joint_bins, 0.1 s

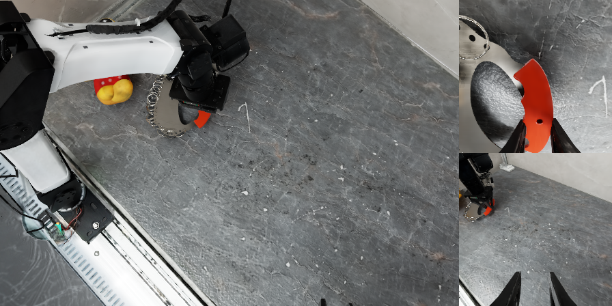R joints 46 37 46 -42 8 5, 187 -148 254, 68 51 -53, 60 -80 0, 30. L joints -11 102 65 -49 2 -40, 321 239 38, 5 -4 -100, 49 -87 6, 28. Camera 145 -2 750, 19 18 -97, 70 -71 0

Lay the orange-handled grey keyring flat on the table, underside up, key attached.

127 128 128 128 127 128 82 128 128 128 128 128 128 0
